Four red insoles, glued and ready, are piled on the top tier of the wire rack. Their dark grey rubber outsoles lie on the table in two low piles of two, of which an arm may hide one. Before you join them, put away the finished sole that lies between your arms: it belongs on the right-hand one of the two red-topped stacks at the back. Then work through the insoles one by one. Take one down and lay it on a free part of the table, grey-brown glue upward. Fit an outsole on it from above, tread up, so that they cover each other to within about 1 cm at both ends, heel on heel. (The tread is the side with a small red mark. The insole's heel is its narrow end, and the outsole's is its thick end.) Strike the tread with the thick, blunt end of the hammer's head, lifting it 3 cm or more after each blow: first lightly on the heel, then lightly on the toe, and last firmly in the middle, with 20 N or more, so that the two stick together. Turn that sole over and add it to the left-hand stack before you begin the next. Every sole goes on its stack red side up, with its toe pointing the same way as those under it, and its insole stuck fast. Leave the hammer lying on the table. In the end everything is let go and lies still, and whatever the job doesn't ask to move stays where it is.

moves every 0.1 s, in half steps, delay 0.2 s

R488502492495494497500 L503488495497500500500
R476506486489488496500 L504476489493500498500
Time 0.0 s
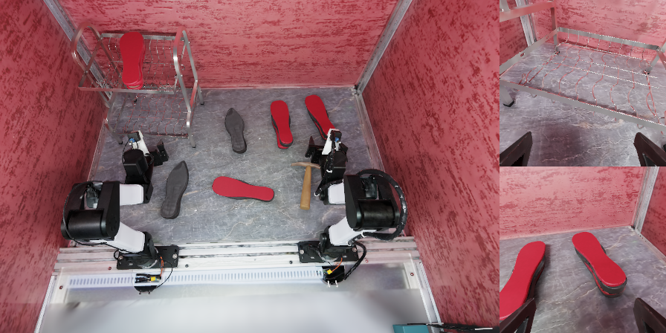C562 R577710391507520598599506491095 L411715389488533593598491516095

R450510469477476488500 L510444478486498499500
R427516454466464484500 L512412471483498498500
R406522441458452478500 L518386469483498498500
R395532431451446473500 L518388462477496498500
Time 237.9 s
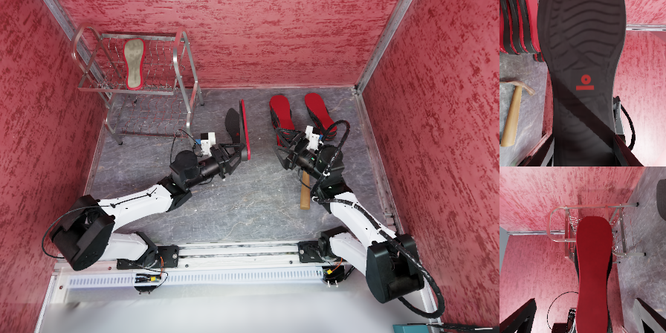C562 R527675368427502568501600497095 L503678360586502552501400502050

L501496502
hold
hold
hold
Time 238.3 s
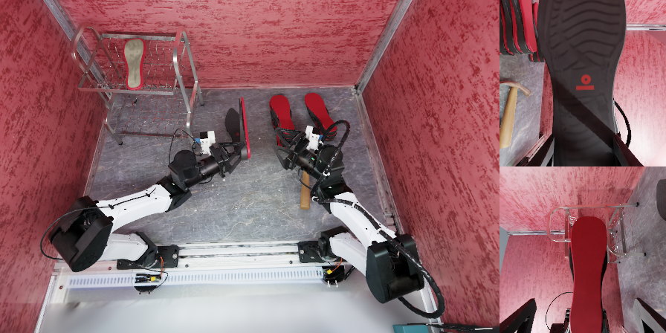C562 R527675368427502568501600497095 L503676360586500552500400501050

L500504500
L500506500
L500506500
L500506500
L500506500
L500504500
L500506500
L500504500
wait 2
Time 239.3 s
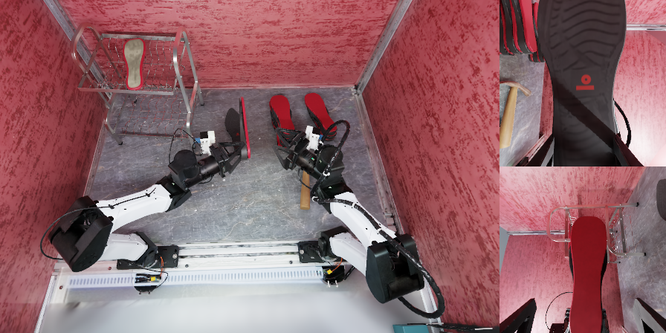C562 R527675368427502568501600497095 L503676360586501552500400501050

hold
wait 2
R487498500
R474496501501502502500
R449496501498502501500
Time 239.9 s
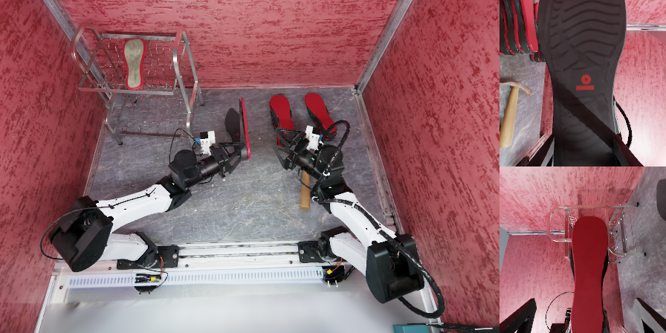C562 R527675368427502568501600497095 L503677360586501552501400501050

R436498504
R435500513497506500500
R443500516498510501500
R451500523498510501500
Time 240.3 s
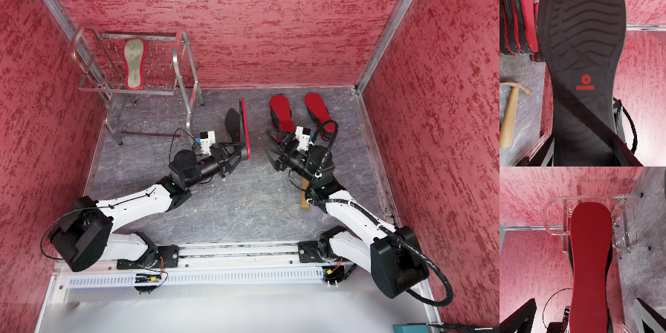C562 R517675366425503566501600497095 L503677360586501552501400501050

R455498524500508503500
R462498526500508503500
R464498522501506504500
R467498517
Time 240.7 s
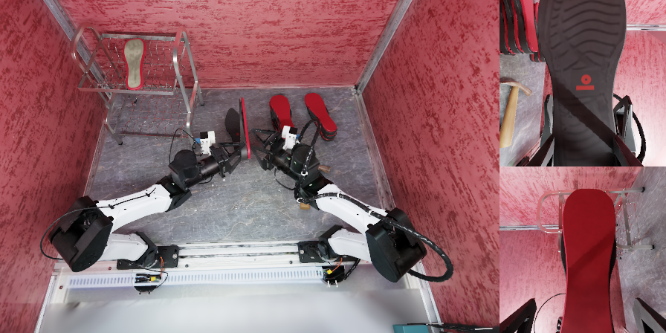C562 R508676368426505567503600496095 L503677360586501552501400501050

R470500514500502503500
R482500510
R491498508
R497500505
